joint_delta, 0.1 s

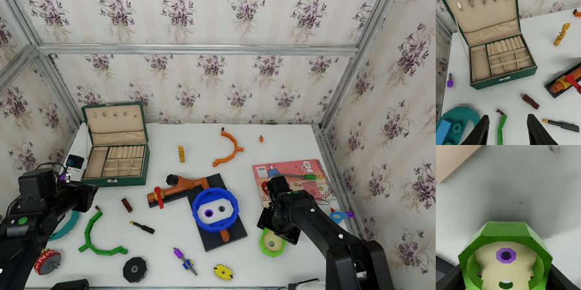R joints 10 79 43 -52 3 39, 213 -269 40, 8 -4 -100, -46 -89 0, 77. L joints 7 50 46 -35 10 15, 284 313 206, 78 -7 -63, -16 -98 -10, 42. Camera -113 -62 867, 65 -1 -76, 0 -100 2

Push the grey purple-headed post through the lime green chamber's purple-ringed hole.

R500500500500500500459 L609495466566565579499
